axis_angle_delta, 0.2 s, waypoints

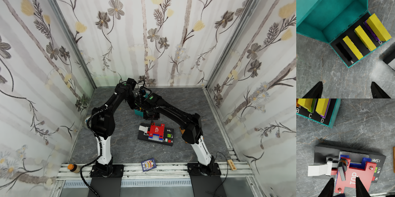R 294 15 170, 19 -10 -98, -3 -100 9, 34. L 430 149 155, 21 -18 -96, -87 -48 -11, 78. Camera -130 52 908, 63 -1 -78, -2 -100 0

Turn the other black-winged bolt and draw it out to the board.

right position: 0.1 0.6 -1.8; rotation: -0.04 0.18 0.98 10.5; gripper: 3.5
left position: 0.0 0.0 0.0; gripper: 7.8
